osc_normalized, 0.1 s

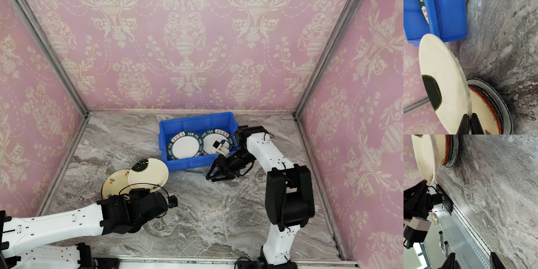R 273 -113 160, -27 76 -60, 17 -57 -80, 34. L 217 116 139, 74 4 -67, -67 -6 -74, 4. Camera -107 -91 886, 62 2 -78, 2 -100 -1

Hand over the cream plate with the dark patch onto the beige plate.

[-0.024, -0.032, 0.003, 0.000, 0.005, -0.003, 0.28, 0.015, 0.068, -0.017, -0.008, 0.017, 0.069, 1.00]
